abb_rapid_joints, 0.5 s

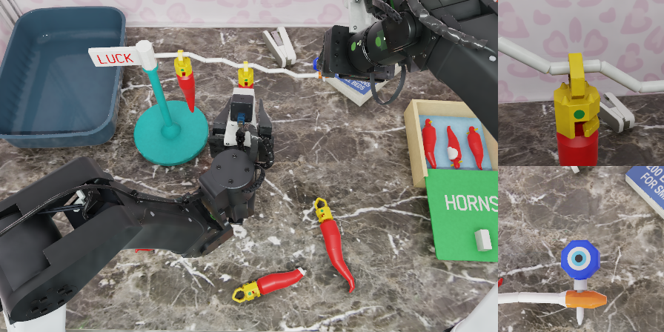R joints 20 105 103 -55 -2 21, 440 -135 219, 49 24 -84, 7 -97 -23, 45. L joints -51 115 49 67 -47 2, 398 13 162, 100 -7 0, -7 -100 -1, 47. Camera -2 3 716, 46 1 -89, 1 -100 0
T_ROB_R: MoveAbsJ [19.5,105.1,102.8,-54.6,-1.9,20.6], vmax, fine, tool0;
T_ROB_R: g_MoveTo 44.8;
T_ROB_L: MoveAbsJ [-51.3,114.5,48.9,67.1,-46.9,2.0], vmax, fine, tool0;
T_ROB_L: g_MoveTo 46.6;

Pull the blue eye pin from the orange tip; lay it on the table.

T_ROB_R: MoveAbsJ [19.5,105.0,102.4,-54.6,-1.9,20.5], vmax, fine, tool0;
T_ROB_R: g_MoveTo 45.7;
T_ROB_L: MoveAbsJ [-47.3,115.4,54.5,62.4,-41.9,1.9], vmax, fine, tool0;
T_ROB_L: g_MoveTo 46.0;
